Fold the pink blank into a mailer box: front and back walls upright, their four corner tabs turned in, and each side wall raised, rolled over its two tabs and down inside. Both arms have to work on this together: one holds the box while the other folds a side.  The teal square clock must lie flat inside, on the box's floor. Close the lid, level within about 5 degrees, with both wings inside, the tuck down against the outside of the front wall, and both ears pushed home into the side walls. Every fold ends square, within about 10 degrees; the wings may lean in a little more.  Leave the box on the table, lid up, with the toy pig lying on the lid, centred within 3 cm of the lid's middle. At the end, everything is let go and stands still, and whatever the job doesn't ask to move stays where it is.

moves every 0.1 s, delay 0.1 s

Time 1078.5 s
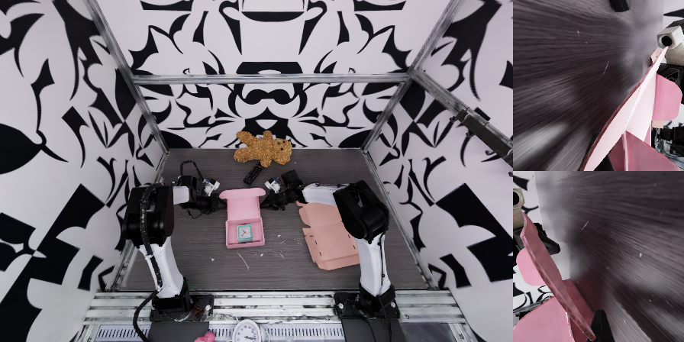C551 R507692355416555494554584508000 L474691358582556515558420486000

R494492504499502506500 L508486490496501489500
R493487504498501511500 L509481489495502485500
R493483502497500514500 L510477488495503482500
R493482497495499516500 L510476487494504481500
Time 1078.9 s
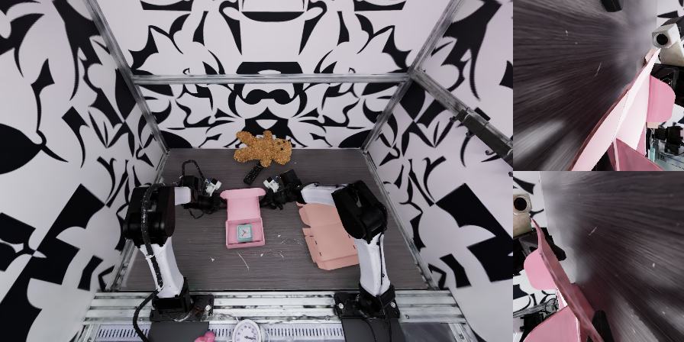C551 R505690356414551496551586508000 L476689358584552515554417485000

R495484493493499516500 L508477485494504480500
R496483491493498516500 L507479483494504481500
R496482490493498514500 L506480480494503482500
R497480489493498513500 L506480480494503483500
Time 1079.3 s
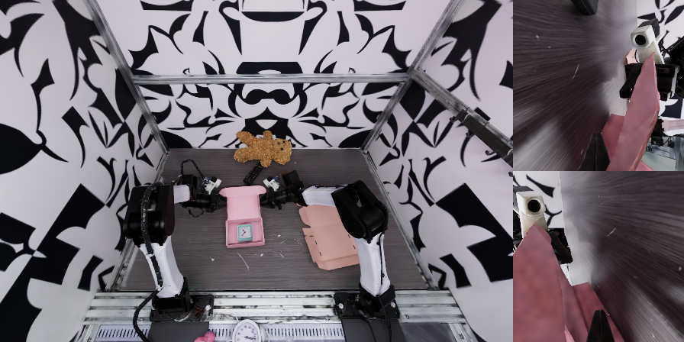C551 R503687356409540495540591504000 L477684358590541513543411484000

R498479488492498511500 L506479480495503485500
R499478488492498511500 L505479479495502486500
R499479491495498509500 L505482481495502488500
R500481493497498507500 L504485483495501490500
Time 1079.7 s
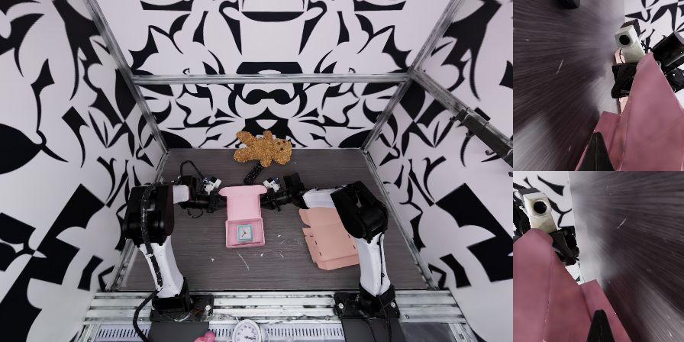C551 R503685354406533492534594496000 L478681356593534511536408484000

R500482495499498505500 L503487484495501491500
R501484495500498505500 L502488485495501492500
R501485495501499504500 L502488485495501492500
R501485496501499504500 L502489486495500493500
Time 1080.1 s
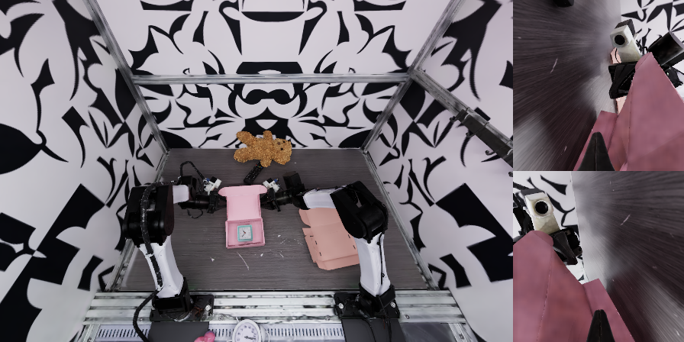C551 R502684353405531491531595494000 L478680355594532510533407484000

R501485497501499504500 L502490488495500494500
R500486499502499503500 L502492491497500495500
R500490500 L501493496498500497500
R500496500 L500497498
